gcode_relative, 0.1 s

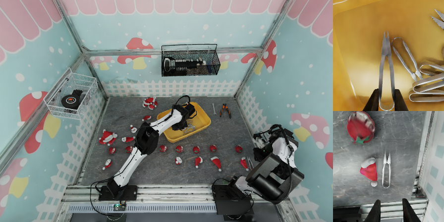R 154 -478 107, 5 -10 -99, 1 -100 10, 28. L 388 -32 58, 22 8 -97, 23 -97 -2, 20. Camera -121 42 884, 63 0 -78, -1 -100 0

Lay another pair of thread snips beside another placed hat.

T1 G91 G1 X0.0 Y0.0 Z0.0 A0.0 B0.0 C0.0 S28.8
T2 G91 G1 X-2.4 Y0.6 Z3.4 A0.1 B0.8 C-1.8 S15.4
